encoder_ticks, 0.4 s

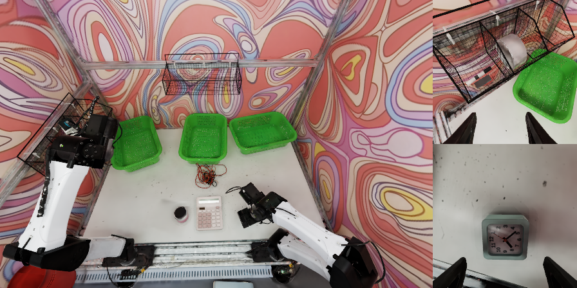R joints 37 54 32 -57 3 16, 133 -216 63, 18 7 -98, 36 -93 -1, 86. L joints -14 77 104 -86 -51 -52, 269 375 394, 48 69 -54, 81 -58 -1, 55. Camera -122 -65 881, 64 0 -77, -2 -100 -1
2470,2666,2407,1397,2084,2225,86,1890,2929,3230,1073,1463,1462,55

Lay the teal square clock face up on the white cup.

2467,2681,2390,1432,2088,2227,86,1890,2929,3230,1073,1463,1462,54
